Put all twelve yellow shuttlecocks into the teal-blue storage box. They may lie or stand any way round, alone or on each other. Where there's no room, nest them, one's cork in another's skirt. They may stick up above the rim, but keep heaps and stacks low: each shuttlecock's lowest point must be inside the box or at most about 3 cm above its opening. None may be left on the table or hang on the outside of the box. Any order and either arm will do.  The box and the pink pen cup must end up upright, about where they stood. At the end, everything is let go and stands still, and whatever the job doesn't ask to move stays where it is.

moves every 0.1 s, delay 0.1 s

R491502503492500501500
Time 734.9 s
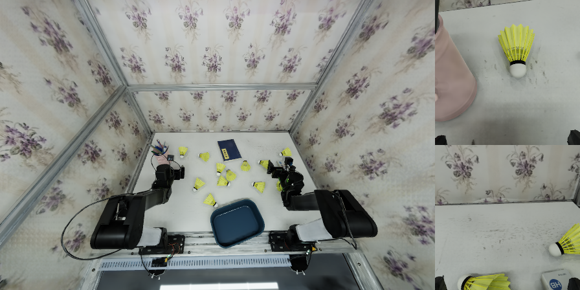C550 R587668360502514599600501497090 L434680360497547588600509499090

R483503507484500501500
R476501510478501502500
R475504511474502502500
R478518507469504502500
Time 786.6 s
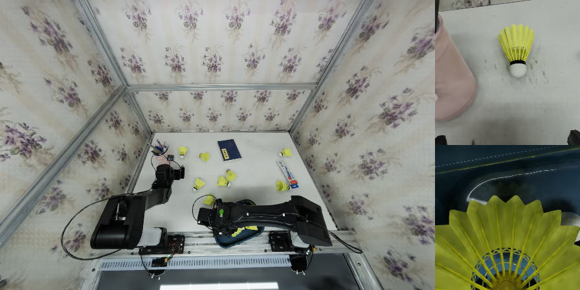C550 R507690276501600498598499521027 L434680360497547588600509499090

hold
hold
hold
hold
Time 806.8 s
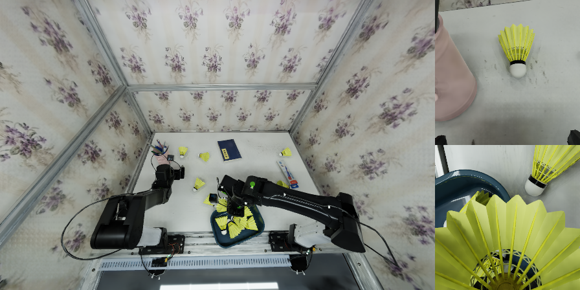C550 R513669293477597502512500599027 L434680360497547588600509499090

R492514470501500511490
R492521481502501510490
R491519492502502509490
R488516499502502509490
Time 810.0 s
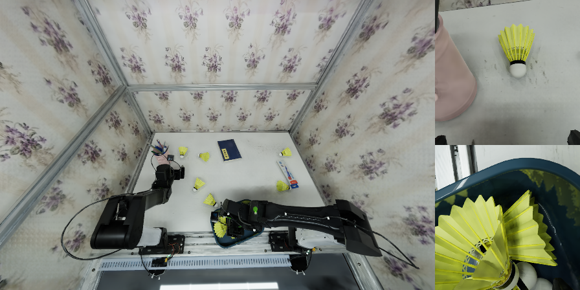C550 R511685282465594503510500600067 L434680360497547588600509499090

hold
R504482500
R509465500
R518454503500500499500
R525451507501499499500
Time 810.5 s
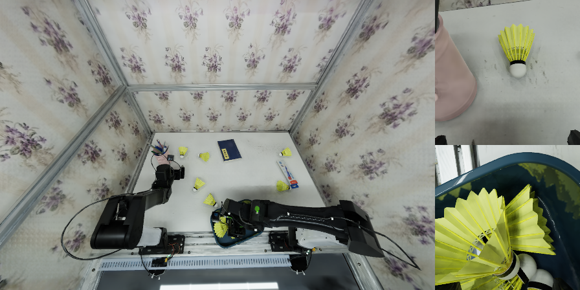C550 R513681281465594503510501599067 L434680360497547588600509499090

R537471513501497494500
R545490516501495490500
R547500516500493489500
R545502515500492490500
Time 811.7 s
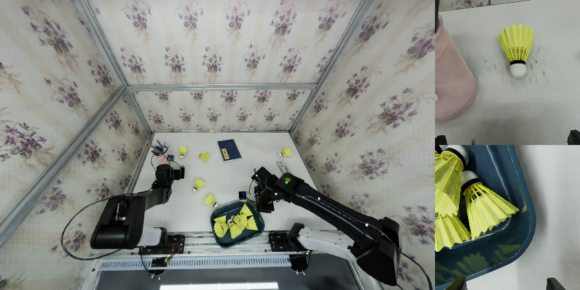C550 R548672302483598506506495600058 L434680360497547588600509499090

R541503510497488492500
R541503511498488491500
R541503512497488491500
R540502514497488491500
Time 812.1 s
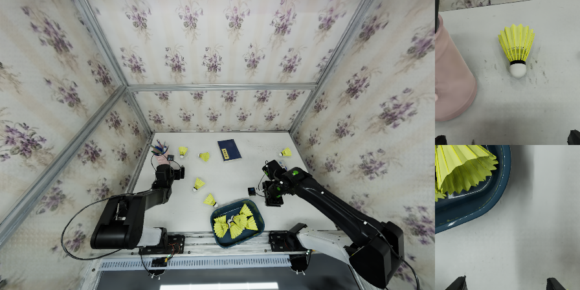C550 R560674308489599506501494600058 L434680360497547588600509499090

R539501515498488492500
R538499517498488492500
R538498517499488492500
R539498518498489492500
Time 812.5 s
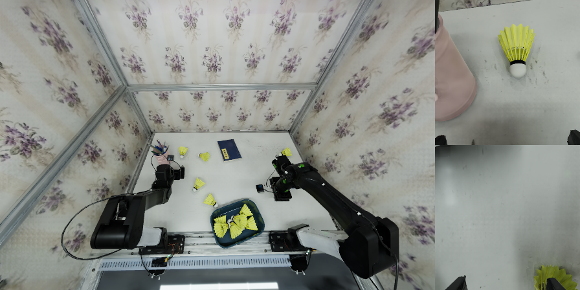C550 R573675314496600504495496600058 L434680360497547588600509499090

R539498518498489492500
R539498519498489492500
R537499519499489492500
R534499517499490493500
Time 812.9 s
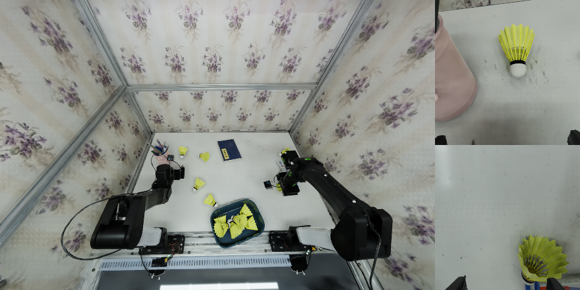C550 R586676321504600503490498599058 L434680360497547588600509499090

R526498513498491495500
R522498512498492495500
R519498510498493496500
R517498508498494497500
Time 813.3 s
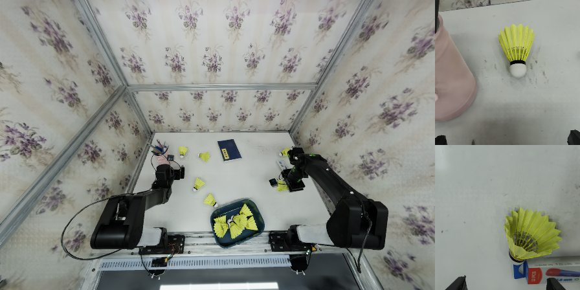C550 R594676326509600503485498599058 L434680360497547588600509499090

R515498506498495497500
R512497505498495498500
R510498504498496498500
R508498502498497499500
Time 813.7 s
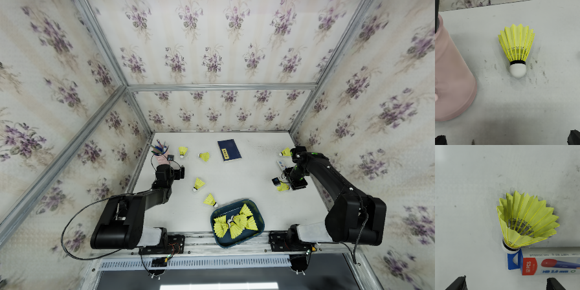C550 R598676328511599503482499598058 L434680360497547588600509499090

R507499502498497499500
R508499502498497499500
R509499503498497498500
R507498502498498499500
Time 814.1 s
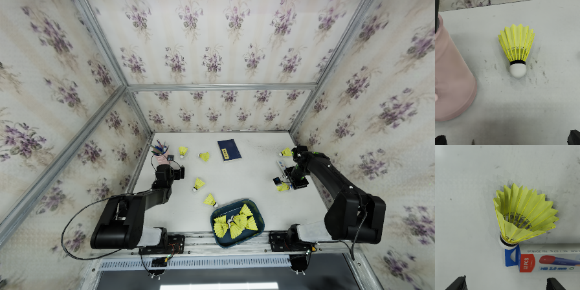C550 R600677329512599504480499598058 L434680360497547588600509499090

R504498501498498499500
R503498500497498500500
R502498499497498500500
R502498498497498500500
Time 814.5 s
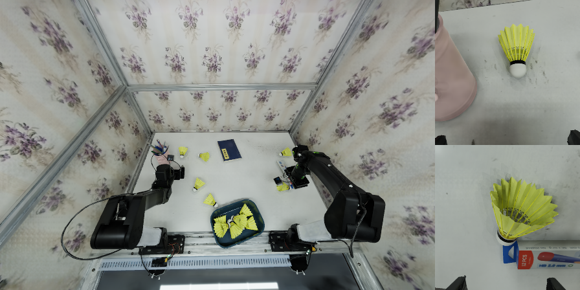C550 R601677330513599504480499598058 L434680360497547588600509499090

R501498497
R501498496
R500499496
R500500496
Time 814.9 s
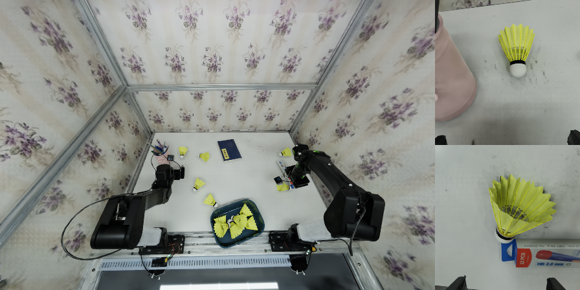C550 R602676330513599503479500598058 L434680360497547588600509499090

R500500497
hold
hold
hold
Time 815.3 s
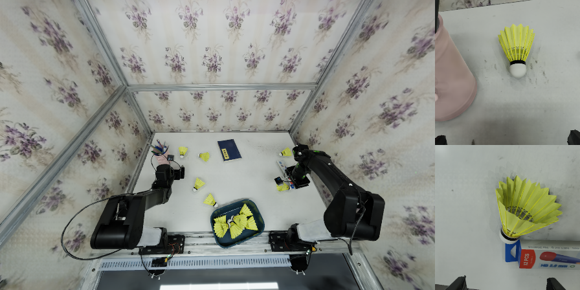C550 R602676329513599501478502598058 L434680360497547588600509499090

hold
R501512503
R503524504
R504534505
R504537504
R503528506
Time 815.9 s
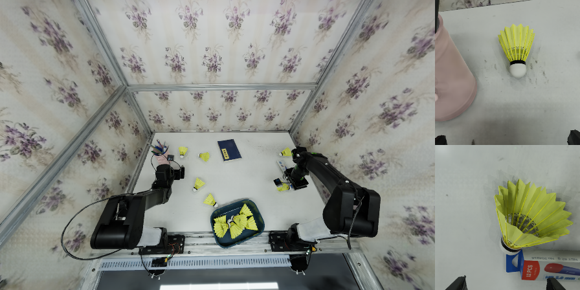C550 R603682329513599499479504598058 L434680360497547588600509499090

R503523507504500500500
R503520506504500500500
R502519504
R501518503
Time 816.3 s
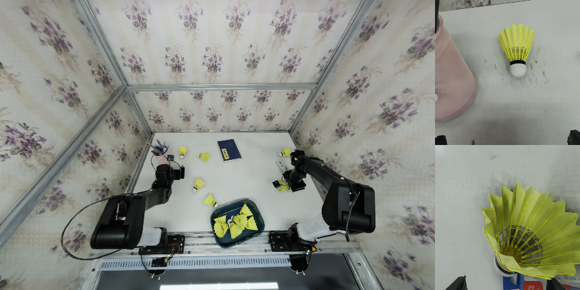C550 R604689330513599501479502598058 L434680360497547588600509499090

R501515503
R501513502
R501513501
R500513500
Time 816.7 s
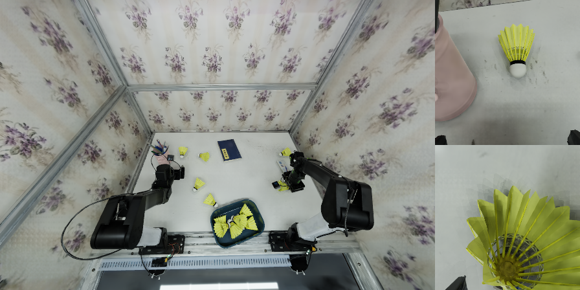C550 R604692331514599502479501598058 L434680360497547588600509499090

R500514499
R500511499
R500508498
R499506498
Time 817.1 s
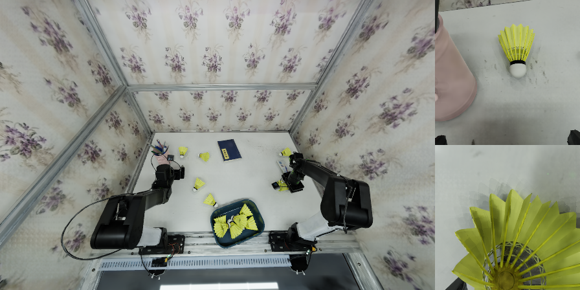C550 R605695331514599502479501598058 L434680360497547588600509499090

R499506498
R499505497
R499505497
R499504498
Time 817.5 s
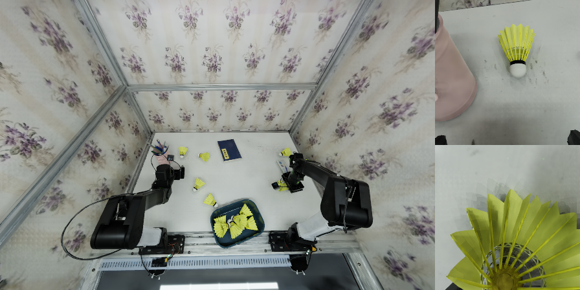C550 R605695331514599502479501598058 L434680360497547588600509499090

R499502499
hold
hold
hold
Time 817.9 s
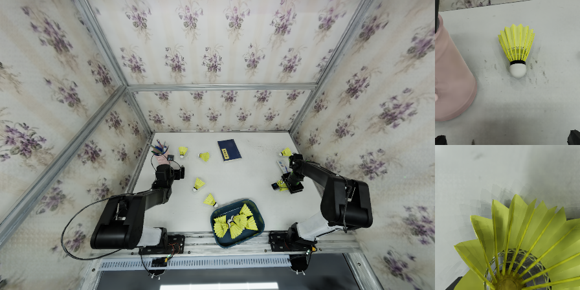C550 R605696331514599502479501598058 L434680360497547588600509499090

hold
hold
R499500500500500500460
R499500500500500500460
R500500500500500500477
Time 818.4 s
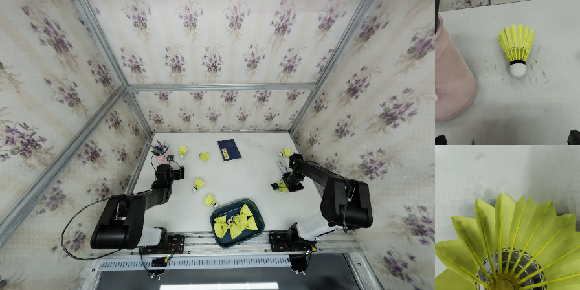C550 R605696331514599502479501598032 L434680360497547588600509499090

R500500500500500500491
R500500500500500500491
R500500500500500500491
R497484498499499501490
R494467497498497502490
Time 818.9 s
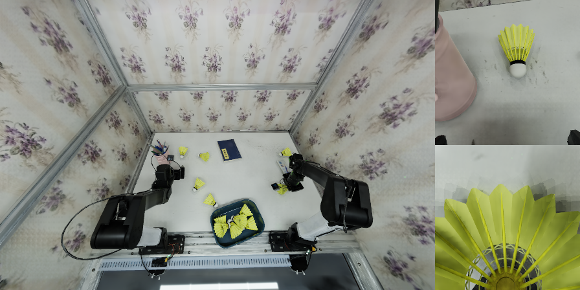C550 R605696330514599502479501598025 L434680360497547588600509499090

R485458491497494504490
R476455487497492506490
R467466477495490508490
R463476471493490509490
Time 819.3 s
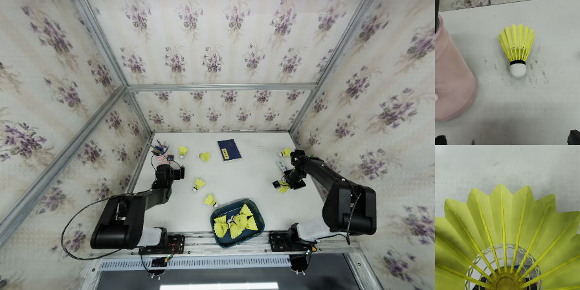C550 R601686329511599501474502597025 L434680360497547588600509499090

R462482470493491509490
R462485470494492509490
R461488468494492509490
R461490467494493509490
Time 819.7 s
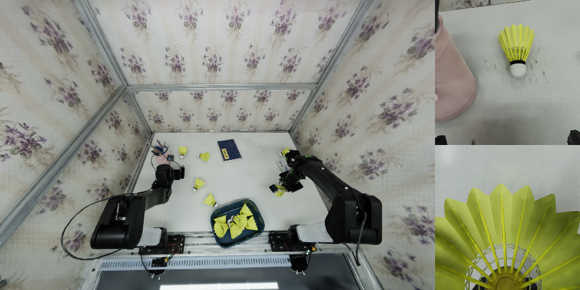C550 R590681322504600498463504593025 L434680360497547588600509499090

R461491467494494509490
R462491468494495509490
R463491468494495509490
R463491468494495509490
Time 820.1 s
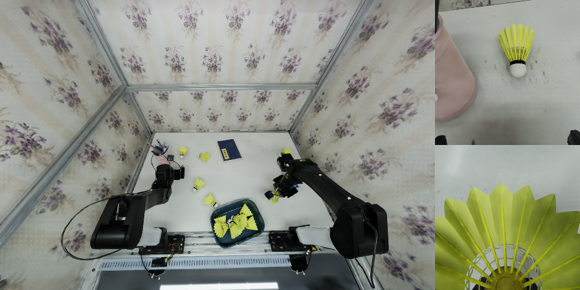C550 R578679314497600494453504588025 L434680360497547588600509499090

R463491467494495509490
R463491467494495509490
R463490468494496509490
R463490468494496509490
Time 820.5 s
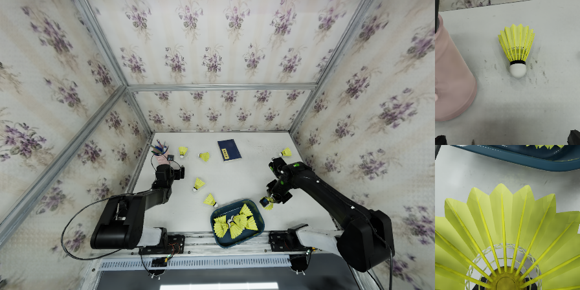C550 R567677306491599490444503583025 L434680360497547588600509499090

R463490468495497509490
R464491468495497509490
R464490469495497510490
R464490470494497510490
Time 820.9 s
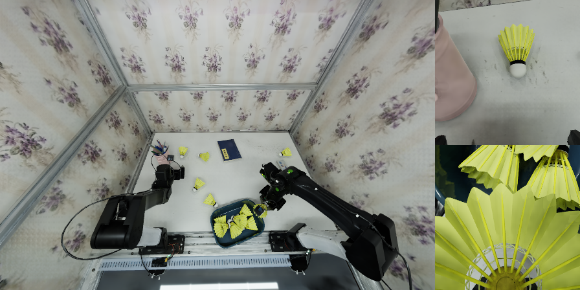C550 R555675298485598486436501577025 L434680360497547588600509499090

R463490471495497510490
R461490472496497510490
R460491474497497511490
R460492475497498512490
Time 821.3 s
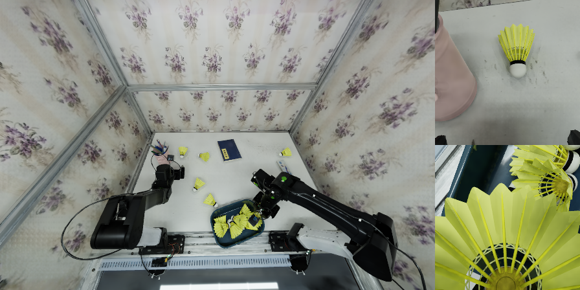C550 R545674289480596481430499571025 L434680360497547588600509499090

R464502479497498512490
R469511483497498511490
R477511489497500509490
R482511496498501508490
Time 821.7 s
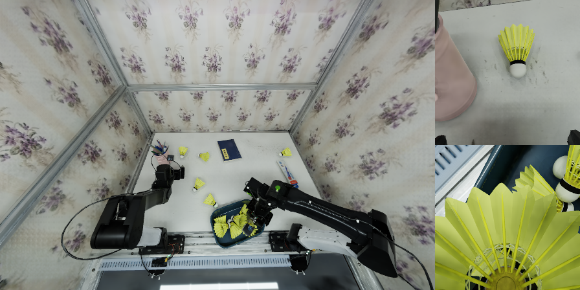C550 R537676282474594478426496567025 L434680360497547588600509499090

R486511499499502507490
R490513499499501505490
R491511499499501504490
R490508499499500504490
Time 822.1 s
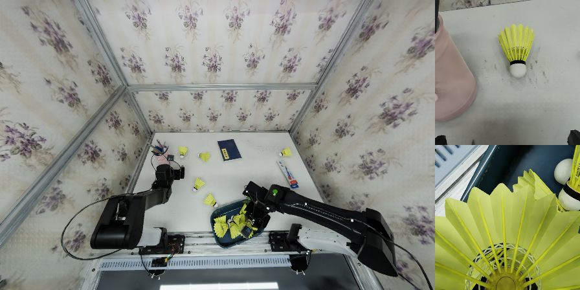C550 R535681281472593478427494568025 L434680360497547588600509499090

R490506499499500504490
R492503498499500504490
R493503498498501503490
R493504498498501503490
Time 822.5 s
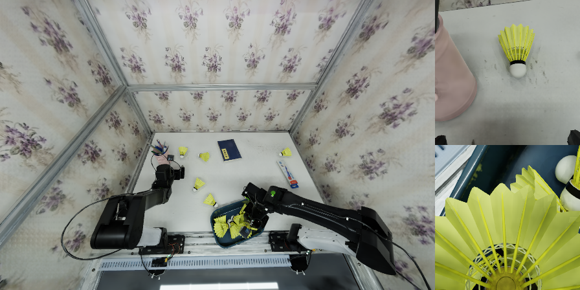C550 R535684282471593478427493568025 L434680360497547588600509499090

R493506497498501503490
R494504497498500503490
R494500498498500503490
R493498498498500503490
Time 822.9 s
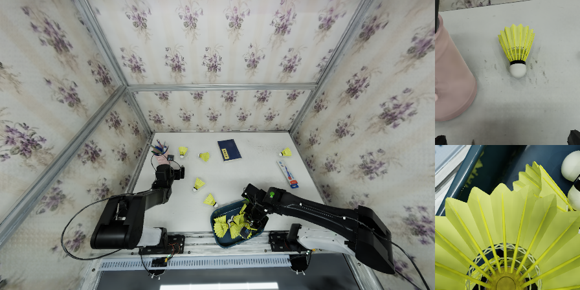C550 R535686282471593478427493568025 L434680360497547588600509499090

R494497498498500503490
R494497498498500503490
R494497498498500503490
R495497498
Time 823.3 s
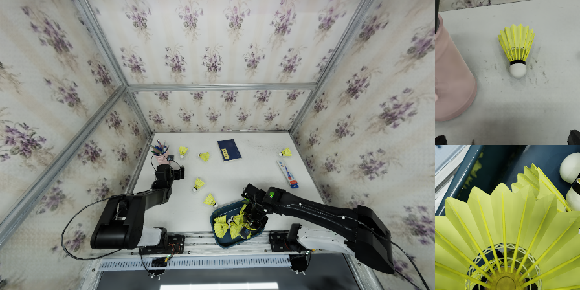C550 R534686282470593477427493568025 L434680360497547588600509499090

R496498499
R498498499
R498499500
hold
